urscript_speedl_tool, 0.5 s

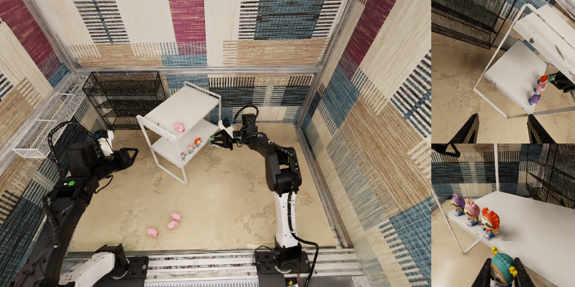R -20 715 599, -99 14 0, 0 2 100, 26. L -326 598 438, 30 48 82, 88 -47 -5, 52. Camera 898, -1 78 63, 100 1 0

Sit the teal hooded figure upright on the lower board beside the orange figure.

speedl(in_tool([0.003, 0.013, 0.002, 0.00, 0.03, 0.01]), a=5) # right
rq_move(204) # right
speedl(in_tool([0.000, 0.000, 0.000, 0.00, 0.00, 0.00]), a=5) # left
rq_move(110) # left
